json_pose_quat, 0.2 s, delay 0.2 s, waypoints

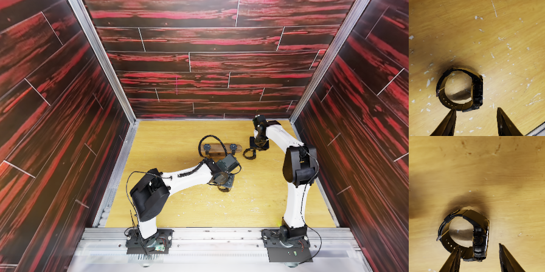R 445 -242 70, 16 -2 -99, -12 -99 0, 40. L 234 -52 94, 21 -33 -92, -39 -89 23, 47. Camera -107 56 889, 62 0 -78, 0 -100 0
{"right": {"position": [0.445, -0.242, 0.070], "rotation": [0.005, 0.995, -0.060, 0.080], "gripper": 0.040}, "left": {"position": [0.234, -0.052, 0.094], "rotation": [0.147, 0.962, -0.183, 0.139], "gripper": 0.047}}

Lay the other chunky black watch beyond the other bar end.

{"right": {"position": [0.441, -0.241, 0.106], "rotation": [0.005, 0.995, -0.058, 0.083]}, "left": {"position": [0.235, -0.051, 0.095], "rotation": [0.148, 0.963, -0.180, 0.135], "gripper": 0.046}}
